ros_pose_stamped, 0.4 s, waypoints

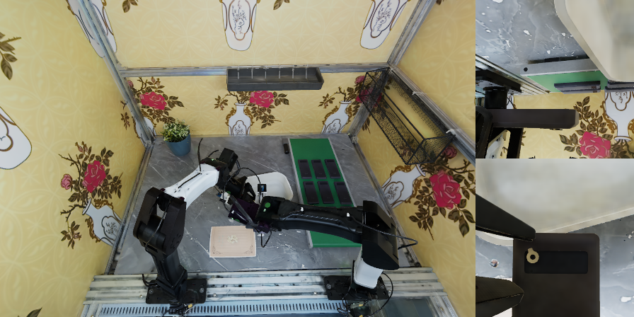R 217 9 130, 49 -5 -87, -8 -100 1, 47. L 266 30 157, -21 -73 -65, 96 -28 1, 19. Camera -119 85 871, 64 0 -77, -2 -100 -2
right_pose: {position: {x: 0.2166, y: 0.0090, z: 0.1297}, orientation: {x: 0.966, y: -0.038, z: 0.256, w: 0.017}}
right_gripper: {position: 0.0470}
left_pose: {position: {x: 0.2662, y: 0.0301, z: 0.1566}, orientation: {x: 0.729, y: 0.543, z: -0.331, w: 0.253}}
left_gripper: {position: 0.0192}

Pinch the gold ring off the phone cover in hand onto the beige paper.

right_pose: {position: {x: 0.2155, y: 0.0103, z: 0.1289}, orientation: {x: 0.966, y: -0.035, z: 0.255, w: 0.015}}
right_gripper: {position: 0.0034}
left_pose: {position: {x: 0.2663, y: 0.0270, z: 0.1519}, orientation: {x: 0.724, y: 0.546, z: -0.340, w: 0.250}}
left_gripper: {position: 0.0204}
